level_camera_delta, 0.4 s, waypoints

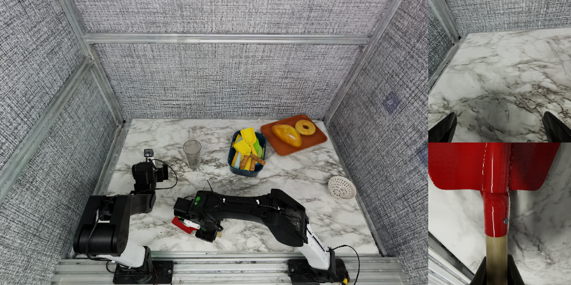R -4 856 250, 12 99 -4, 33 0 94, 17. L -264 788 516, -15 42 90, 99 11 12, 91. Camera 883, 1 78 63, 100 -1 0

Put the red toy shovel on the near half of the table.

R500507501500502501513 L500500500
